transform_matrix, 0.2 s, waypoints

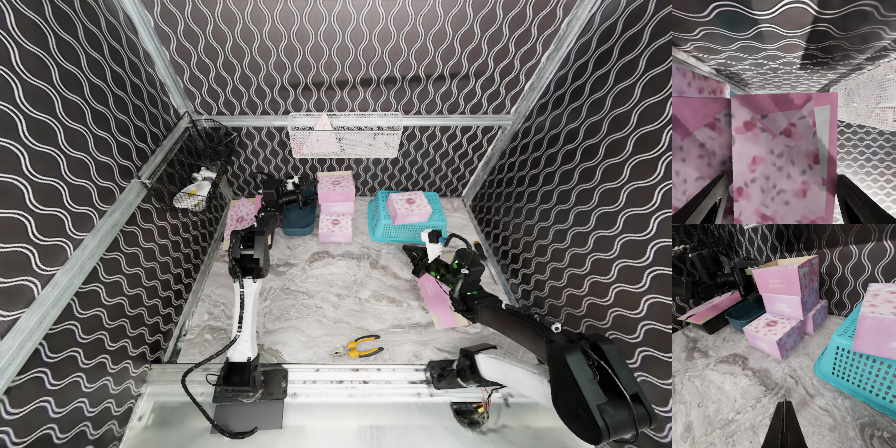R 329 -177 176, 78 60 -20, 57 -80 -18, 0. L 631 117 170, 37 -93 -1, 2 0 100, 80. Camera -60 72 799, 63 -3 -78, -5 -100 0
right matrix: 0.263 0.569 0.779 0.329 -0.024 -0.803 0.595 -0.177 0.964 -0.175 -0.198 0.176; gripper: 0.000
left matrix: 0.928 0.018 0.372 0.631 0.372 -0.002 -0.928 0.117 -0.016 1.000 -0.009 0.170; gripper: 0.080

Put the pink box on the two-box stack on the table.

right matrix: 0.264 0.570 0.778 0.329 -0.024 -0.803 0.596 -0.177 0.964 -0.176 -0.199 0.176
left matrix: 0.928 0.019 0.372 0.631 0.372 -0.003 -0.928 0.117 -0.016 1.000 -0.009 0.170; gripper: 0.074
